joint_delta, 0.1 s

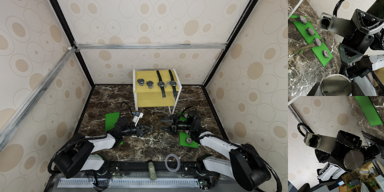R joints 21 68 22 33 -64 107, 211 -65 202, 9 99 -10, -51 -5 -86, 62. L joints -36 76 18 47 44 -43, 198 13 172, 15 -98 -13, -61 -20 77, 39. Camera -119 53 876, 64 0 -77, 0 -100 1

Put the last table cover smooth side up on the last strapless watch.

R520532514633464563501 L507532486724504421497
